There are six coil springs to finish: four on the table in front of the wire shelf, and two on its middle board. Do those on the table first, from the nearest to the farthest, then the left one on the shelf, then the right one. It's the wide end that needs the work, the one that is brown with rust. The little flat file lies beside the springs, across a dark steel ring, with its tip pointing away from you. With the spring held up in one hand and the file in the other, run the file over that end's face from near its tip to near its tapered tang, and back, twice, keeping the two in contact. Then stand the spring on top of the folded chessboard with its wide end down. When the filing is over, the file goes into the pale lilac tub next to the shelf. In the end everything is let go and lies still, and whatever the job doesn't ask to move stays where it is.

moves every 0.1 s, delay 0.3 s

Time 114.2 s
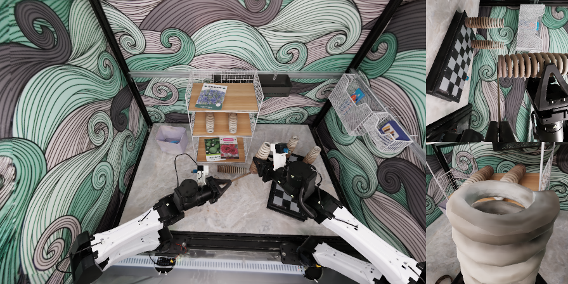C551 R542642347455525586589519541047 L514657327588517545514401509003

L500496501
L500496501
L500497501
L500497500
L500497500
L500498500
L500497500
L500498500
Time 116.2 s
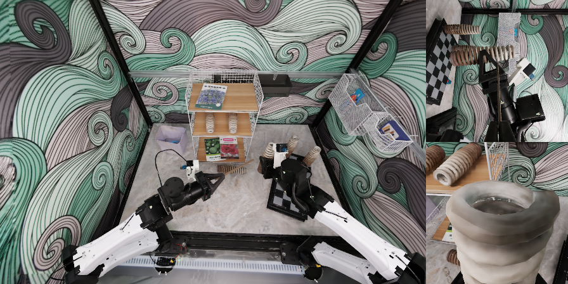C551 R555657355484538591599509513047 L505640325586512550510401506003

R516489512510513505490 L480569488478499530498
R527499516509519503490 L470569484475498535498
R525499514508517502490 L472568485477498533498
R518493511508513503490 L477569486478499530498
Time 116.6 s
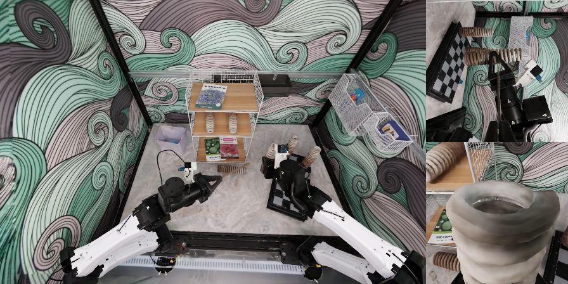C551 R557657356489536593599509508047 L504644324584519551516402511003

R509482507510508505490 L483573488480500528498
R505478506511506506490 L485570489481500527498
R516488511510512504490 L476568485478498531498
R527498515509519502490 L466568481475497536498
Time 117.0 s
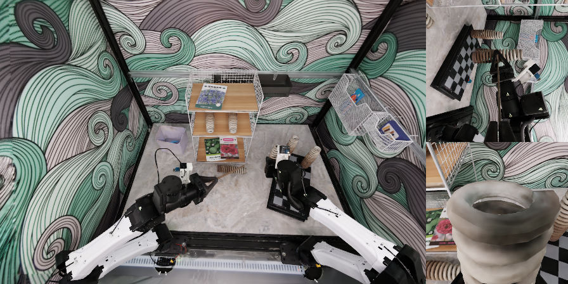C551 R563662358501538593600505497047 L500643323582526551522404515003

R524501513507517502490 L467563481477497533498
R529508513506520500490 L462561478476497534498
R532510512506521499490 L457564476474497536498
R525503511507517500490 L462561477476497533498
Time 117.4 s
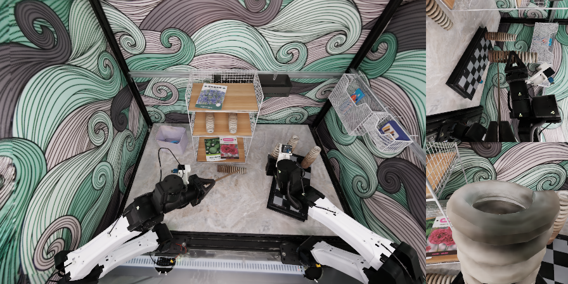C551 R567662360509535593599505488047 L497646322578537551530407521003

R519499507507513501490 L466558479479498530498
R522500507507515501490 L472558480481499526498
R530506510507520499490 L475553482482500524498
R527508509506518499490 L478549482483500522498
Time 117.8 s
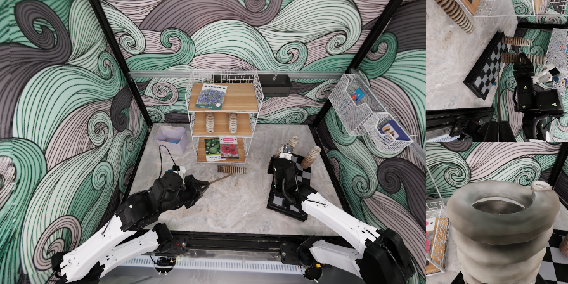C551 R574669363525535590596501473047 L492648321571549550540413529003

R533511507505521497490 L479547483484501521498
R537509505506523497490 L479546483485501520498
R542509506507526496490 L479546483485501520498
R543510504506526496490 L480544483485501519498
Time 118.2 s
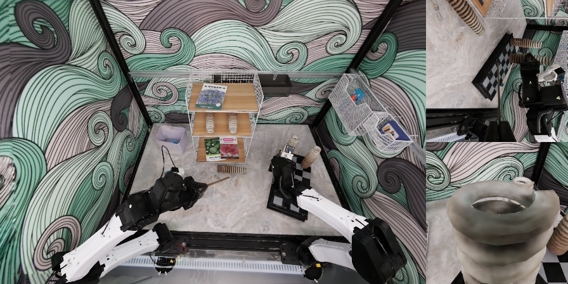C551 R581673366538534586592498460047 L490650320568554549543416532003

R535504502507522496490 L481540484487501518498
R525501500508517497490 L481534485489501515498
R519500500509514498490 L482528486491500513498
R516501499508512498490 L484524487492500511498
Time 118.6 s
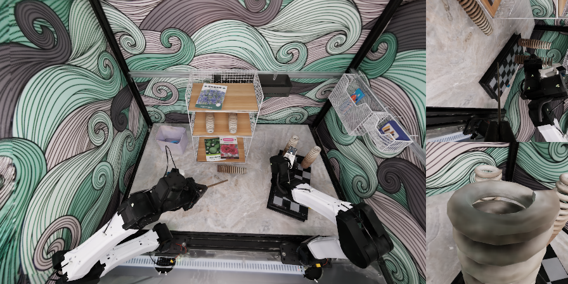C551 R591681368556532576582493443047 L490654320565559547547419535003

R514504498506510498490 L487520489493500509498
R514505496505509498490 L489516492495500507498
R514505495504509498490 L492512494496500505498
R513505494503509498490 L494508496497500503498
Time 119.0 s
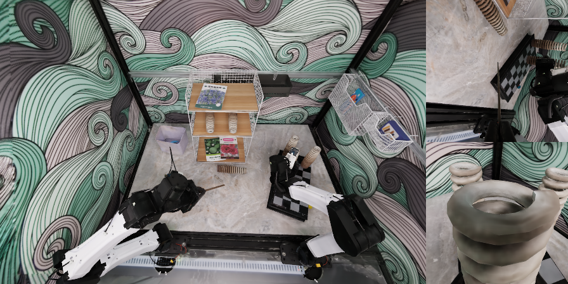C551 R596684369564528571575494435047 L487658318561566544553425540003

R512505495503509498490 L497503497
R512505494503508497490
R511503495503507497490
R510501494503507498490
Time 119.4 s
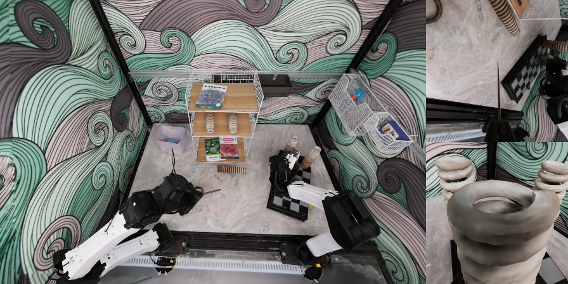C551 R597686369567527569573494432047 L485661316557571542557429542003

R509499494502506498490
R508498494502506498490
R508498494502505497490
R508498494501505497490
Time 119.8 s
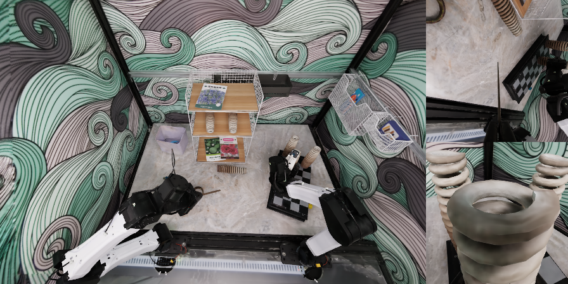C551 R598687369568527568572495430047 L485662316557571541557430542003

R506499495501504498490
R505500496500503498490
R502501497
R501502498
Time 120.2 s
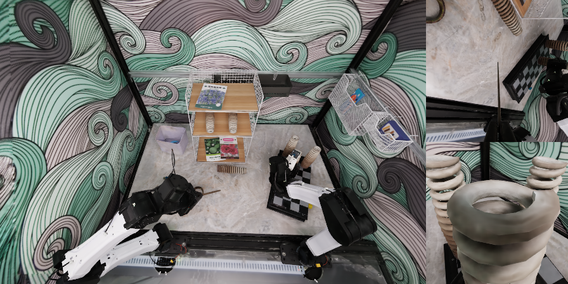C551 R599687369570525567570496428047 L485662316557571541557430542003

hold
hold
hold
hold
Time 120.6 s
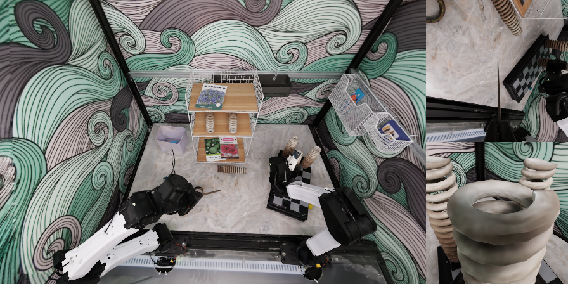C551 R601687368572524565568495427047 L485662316557571541557430542003

hold
R499503501
R499506501
R499508500
R499509500
R500508500
R500507501
R499509501
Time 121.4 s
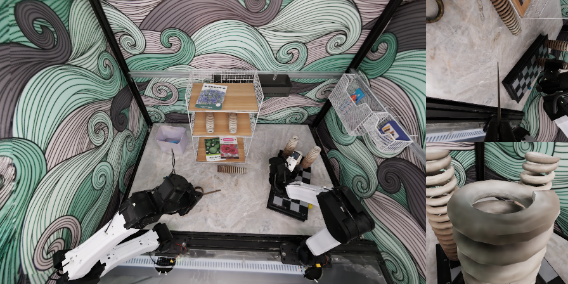C551 R601689368572524565568494427047 L485661316557571541557429542003

R499511501
R499514500
R498516500497498500490
R500500500500500500490
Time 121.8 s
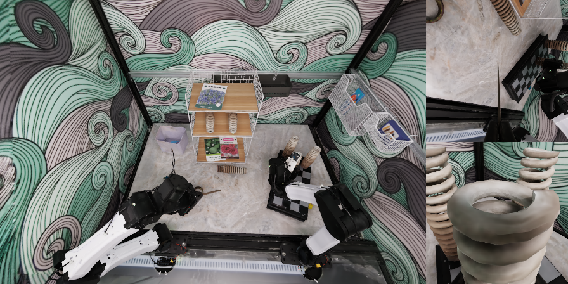C551 R601689368573522565567496426047 L485661316557571541557429542003

R500500500500500500490
hold
hold
R499501500499499500519
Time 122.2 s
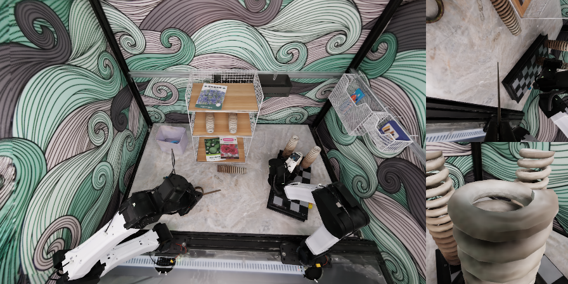C551 R601689368574520564566499425047 L485661316557571541557429542003

R499501500499499500519
R500501500499499500517
R499505500497498500500
R498506500496498500500
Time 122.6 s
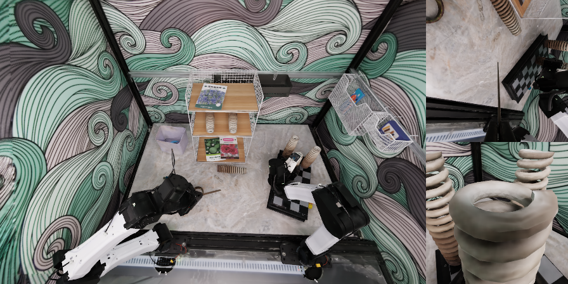C551 R601689368574519564565500424057 L485661316557571541557429542003

R498506500496498500500
R487504490493496499500
R476502481492494499500
R476500481493494500500
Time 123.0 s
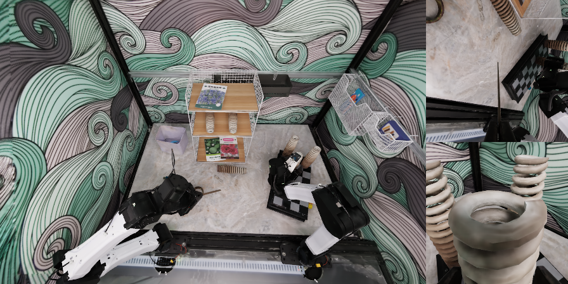C551 R601688368575518564565501424065 L485661316557571541557429542003

R478504479490491498500
R485512477485488495500
R484516479482484493500
R481517484481480492500
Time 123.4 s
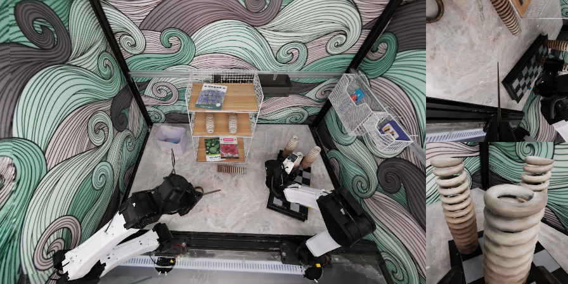C551 R594686365570522568570498429065 L485661316557571541557429542003

R479516492482478492500
R478517495482476492500
R474516498483474492500
R470513500485473492500
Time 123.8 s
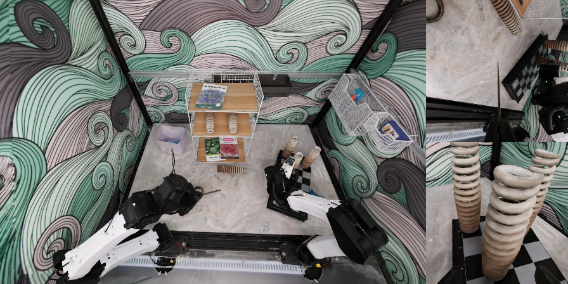C551 R591688359562527574578486439065 L485661316557571541557429542003

R466511502487472492500
R463509504488471493500
R460507505489471494500
R457505506490471495500
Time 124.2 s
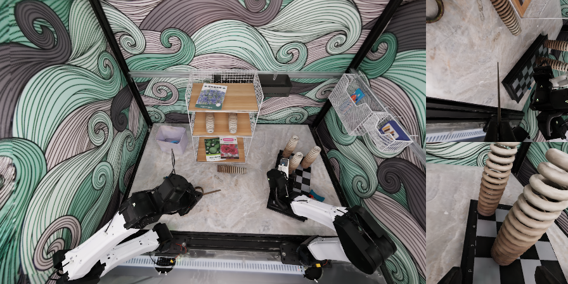C551 R586691358548535581587472460065 L485661316557571541557429542003

R454504506490471495500
R453503508490471495500
R452500509491471495500
R452502509490470495500
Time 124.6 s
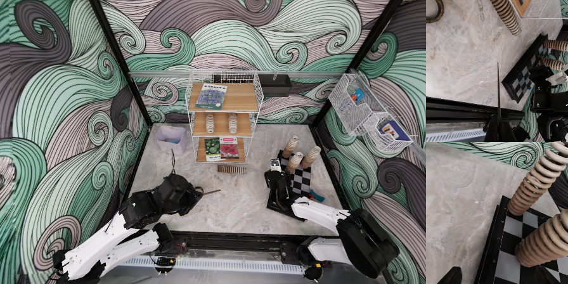C551 R576693359529542586592463487065 L485661316557571541557429542003

R453506508489470494500
R454510507488470493500
R456513506488470493500
R458513505488471492500
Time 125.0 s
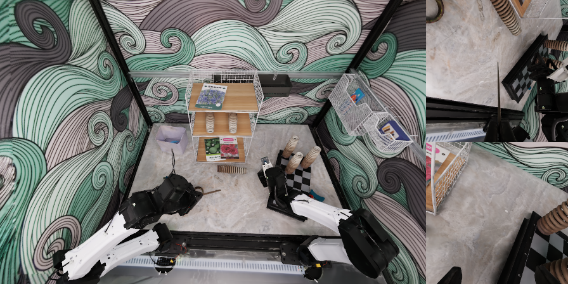C551 R565692363509547588590459513065 L485661316557571541557429542003

R461513504488471493500
R462513504488471493500
R464514502489471493500
R465515501489471493500
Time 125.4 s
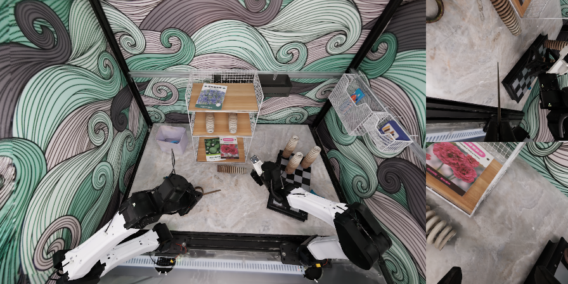C551 R554693365490556583580456539065 L485661316557571541557429542003

R466515498489470494500
R467514497489470495500
R467513495490470496500
R467514494490469496500
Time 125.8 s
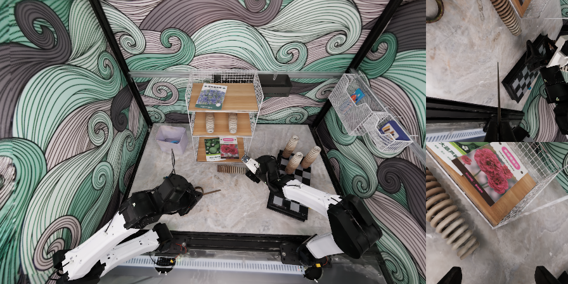C551 R544695368475564573564455562066 L485661316557571541557429542003

R467515492490469497500
R470514491490471498500
R476513489492476499500
R480514489493481500500
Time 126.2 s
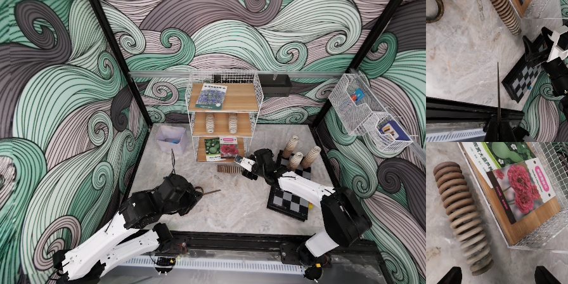C551 R536696369461570560544457579066 L485661316557571541557429542003

R484515491493484501500
R485515494494487501500
R486514496494488502500
R486513496495489502500
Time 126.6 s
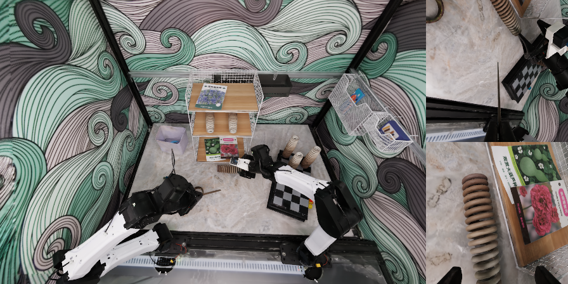C551 R530698368452573548526459588066 L485661316557571541557429542003

R486512496495489502500
R487512496495490502500
R490510495495492502500
R492509495495494502500
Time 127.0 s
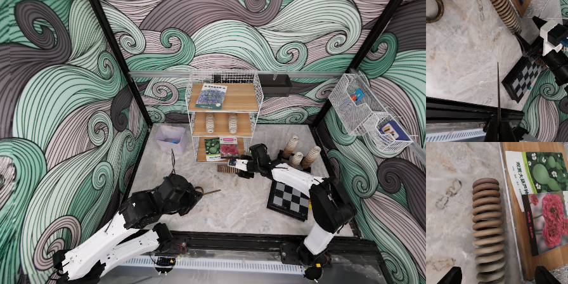C551 R528701368448574542518461590066 L485661316557571541557429542003

R494507495495496502500
R494507496495496502500
R494507496495497502500
R495508496495497502500
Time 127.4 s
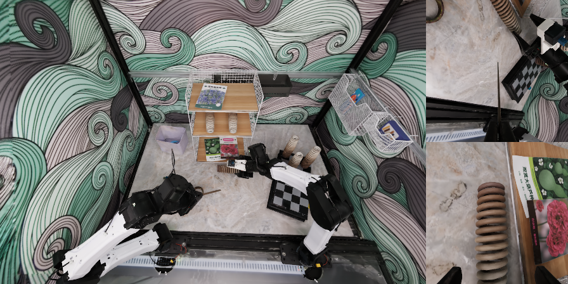C551 R526702368446575539513461591066 L485661316557571541557429542003

R496507496496498501500
R498504496497498501500
R498501498
hold
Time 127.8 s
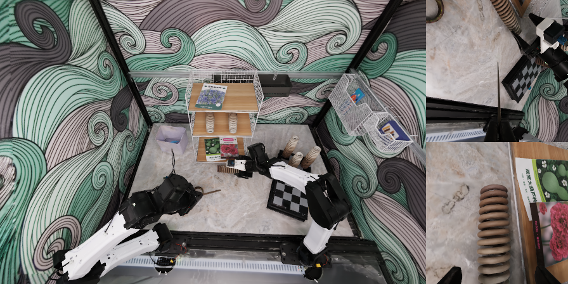C551 R525703368445575537512464592066 L485661316557571541557429542003

hold
hold
hold
R495510506
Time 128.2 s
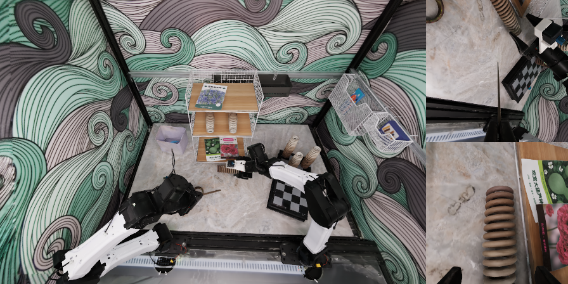C551 R525703367444575534511466593066 L485661316557571541557429542003

R491518510
R490520511
R491517511
R491510511504500501500
R490506512505500502500
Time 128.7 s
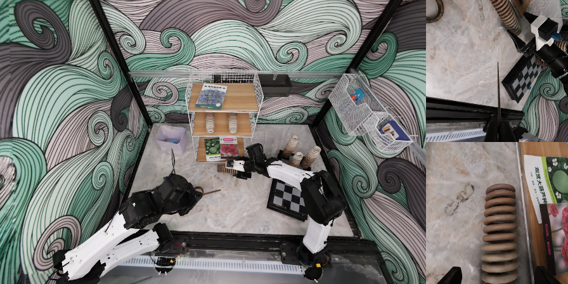C551 R524708368444576533511468594066 L485661316557571541557429542003

R492502510504500501500
R493503508504500501500
R493502507503500501500
R493504506503500501500
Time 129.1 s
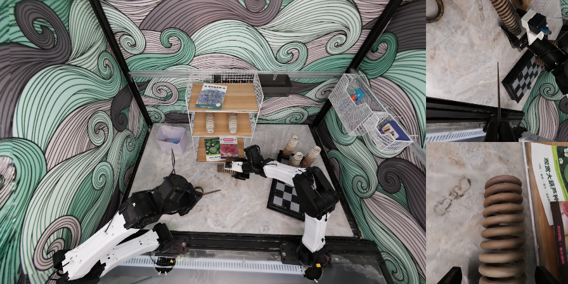C551 R523713370445577532511468594066 L485661316557571541557429542003

R493506506
R493506506
R493504506503500501500
R493501505503500501500
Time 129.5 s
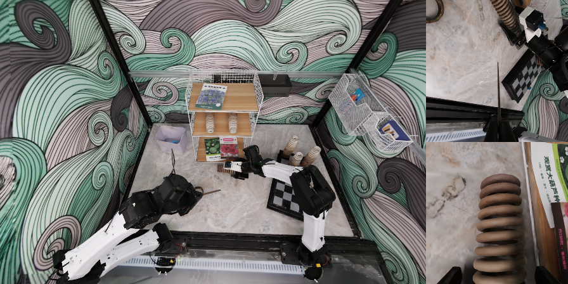C551 R522715372444576533511468594066 L485661316557571541557429542003

R494498504503500501500
R494497503503500501500
R494497502
R495498502
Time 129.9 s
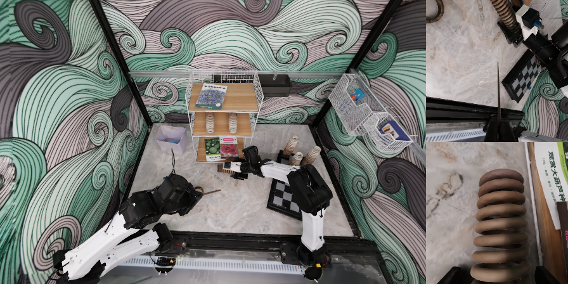C551 R522717373444576533511468594066 L485661316557571541557429542003

R495498501
R496498501
R498499500
hold
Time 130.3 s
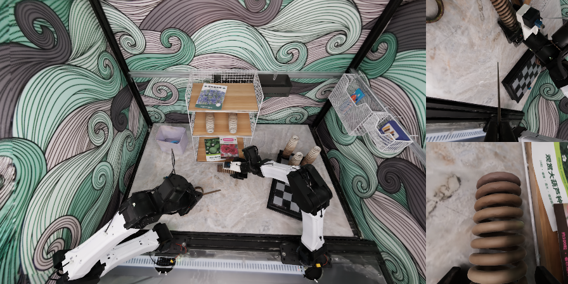C551 R521717373444575534511466594066 L485661316557571541557429542003

hold
R502501500
R502502500
R501502499
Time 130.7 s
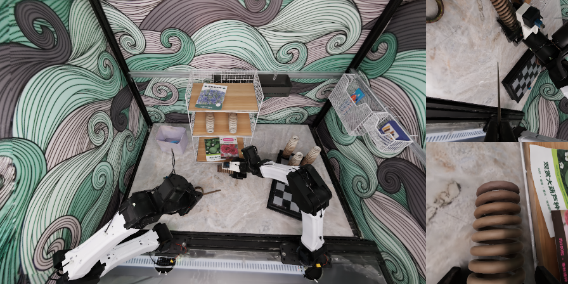C551 R520716373443575534510465593066 L485661316557571541557429542003

R501501499
hold
hold
hold
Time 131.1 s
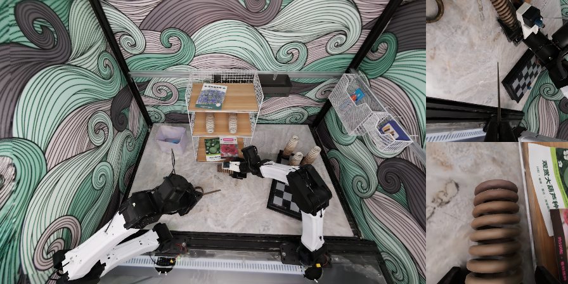C551 R520716374443575535511465593066 L485661316557571541557429542003

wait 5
R500501499500500500460
R500501499500500500460
R500500500500500500475
R500500500500500500475
R500500500500500500475
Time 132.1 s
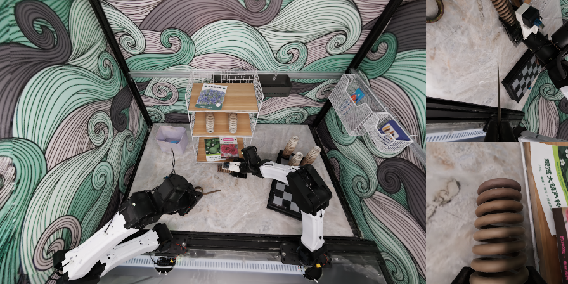C551 R520717373444575534511466593047 L485661316557571541557429542003

R502487493502499498490
R503473486503497496490
R504467483504496495490
R505460475507493492490
R503453472512491492490
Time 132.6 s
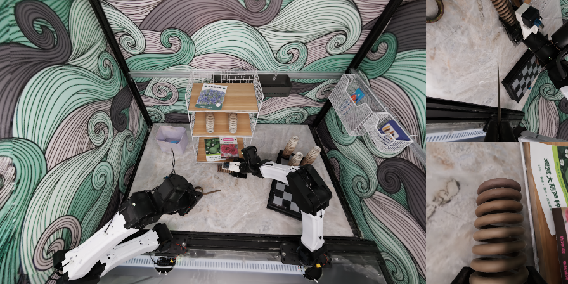C551 R520717373444575535511465593048 L485661316557571541557429542003

R502450474515490493490
R501445476518488494490
R502443479521488494490
R503447486520490495490
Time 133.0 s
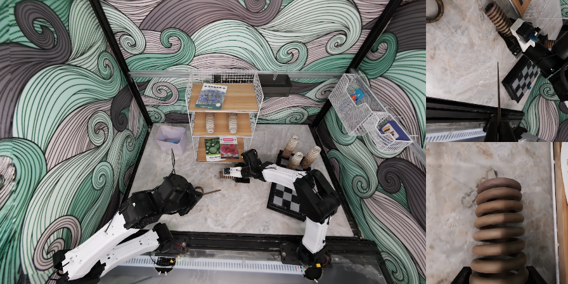C551 R524714362452582530502466594048 L485661316557571541557429542003

R505446486521490495490
R506444487521490495490
R507446488520490496490
R507442487521490496490
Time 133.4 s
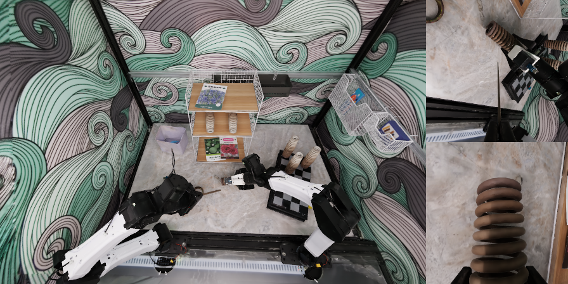C551 R526705351457584534488457590048 L485661316557571541557429542003

R507441486522490496490
R508443485521490496490
R508444482521489496490
R509445481521489496490
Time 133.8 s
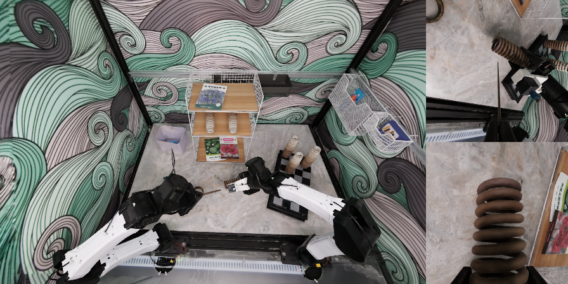C551 R529696344460583540475448582048 L485661316557571541557429542003

R509449482520490496490
R509449480520490496490
R509449479520489496490
R509453481519490496490
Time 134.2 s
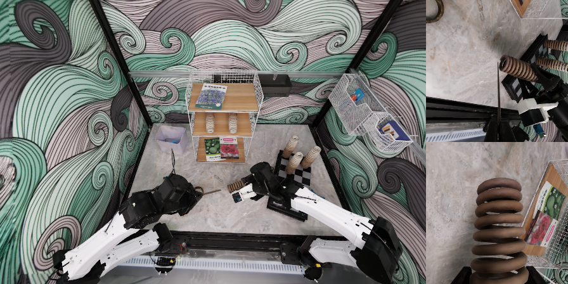C551 R532685335461580546462440570048 L485661316557571541557429542003

R510452480520490497490 L508493493500506500498
R512451479521490497490 L515486485499511500498
R511452482520491498490 L517484482499513500498
R513450481520491499490 L519486479498515502498
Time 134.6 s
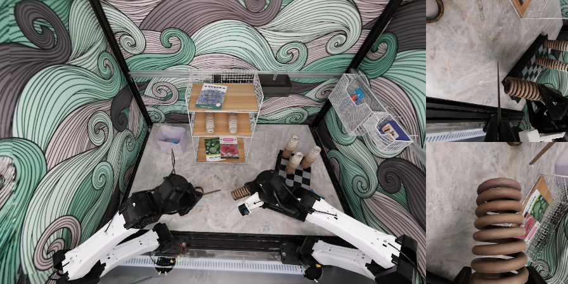C551 R535676325461577551447436556048 L485661316558570541556429542003

R514448481521491498490 L518489478497515503498
R512448484520492499490 L516490479497515503498
R514440481522490500490 L518486476498517503498
R517434479524489501490 L520484471498520503498
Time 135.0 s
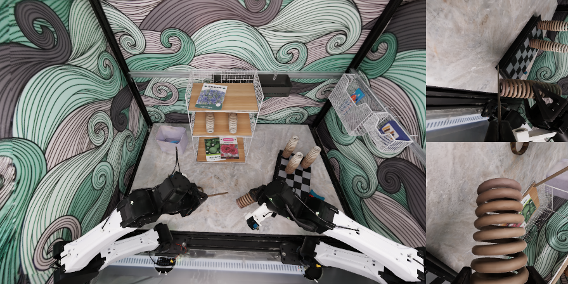C551 R538670316460574554437435542048 L491654311565568534559427534003

R514442487521492503490 L520486474499518503498
R511454498516498505490 L515494482499513504498
R507466509511503506490 L509502489499508504498
R504470511509504506490 L506503492499506504498
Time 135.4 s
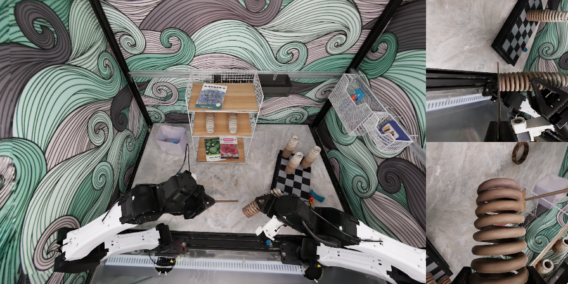C551 R541661306455569556427435522048 L498646303570568520564427524003

R500469510509503508490 L506502492500506503498
R499468510509503509490 L506501493500506503498
R498470509508503509490 L506501493500505503498
R497478507506502508490 L505500494500505502498
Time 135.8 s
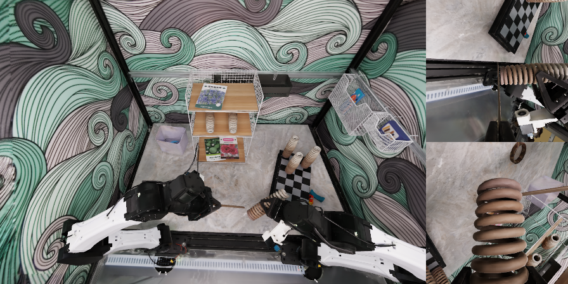C551 R544659305455568558425436517048 L502645300570570514567429520003

R497486505504501506490 L504502495500504502498
R498493502502501504490 L502504497500503503498
R498497501 L501505498501503503498
R498499500 L500505498501502503498
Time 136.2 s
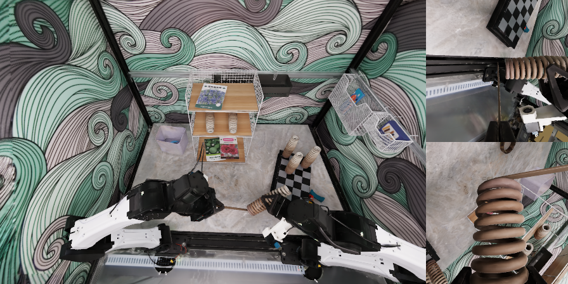C551 R544653307454562563428432515048 L505643299571570511568429518003

L499505498501502502498
L499505499501502502498
L499505500
L499505500
